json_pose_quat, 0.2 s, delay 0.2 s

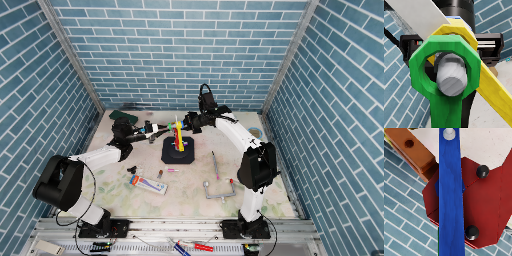R 384 -17 242, 17 78 -60, -81 -24 -54, 13. L 347 42 277, 28 -96 2, -80 -24 -55, 13. Camera -151 -63 861, 65 -1 -76, 0 -100 1
{"right": {"position": [0.384, -0.017, 0.242], "rotation": [0.425, -0.776, 0.445, 0.136], "gripper": 0.013}, "left": {"position": [0.347, 0.042, 0.277], "rotation": [0.247, 0.416, -0.564, 0.669], "gripper": 0.013}}

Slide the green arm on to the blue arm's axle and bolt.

{"right": {"position": [0.385, -0.017, 0.242], "rotation": [0.427, -0.776, 0.444, 0.135], "gripper": 0.000}, "left": {"position": [0.349, 0.039, 0.274], "rotation": [0.254, 0.417, -0.567, 0.664], "gripper": 0.000}}
